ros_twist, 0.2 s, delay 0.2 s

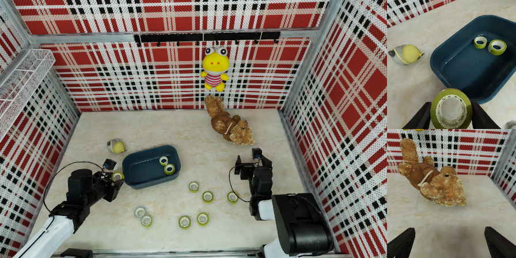R 383 -299 113, 97 -4 -24, -3 -100 4, 86. L 299 239 116, 75 -29 -59, -45 -89 -13, 47. Camera -101 -70 904, 63 1 -78, -1 -100 -1

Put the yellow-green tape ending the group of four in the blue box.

right_twist: {linear: {x: 0.000, y: 0.000, z: 0.000}, angular: {x: 0.00, y: 0.00, z: 0.00}}
right_gripper: {position: 0.086}
left_twist: {linear: {x: 0.165, y: -0.145, z: -0.150}, angular: {x: -0.14, y: 0.44, z: 0.54}}
left_gripper: {position: 0.027}
